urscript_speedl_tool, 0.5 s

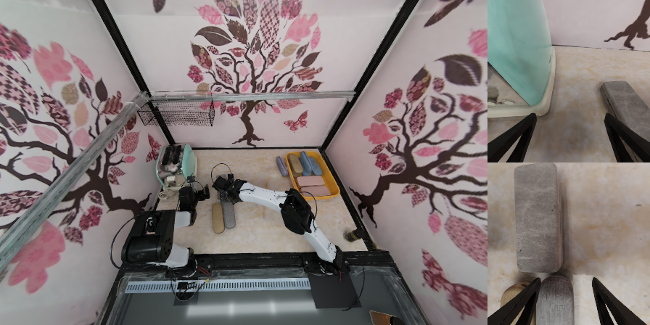R -78 750 375, -15 91 39, 99 11 14, 75. L -267 730 426, -4 43 90, 100 -4 6, 94. Camera 801, 0 77 64, 100 1 0

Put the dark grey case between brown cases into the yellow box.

speedl(in_tool([-0.025, 0.009, 0.058, -0.01, 0.01, 0.00]), a=5) # right
rq_move(51) # right
speedl(in_tool([0.000, 0.000, 0.000, 0.00, 0.00, 0.00]), a=5) # left
rq_move(1) # left
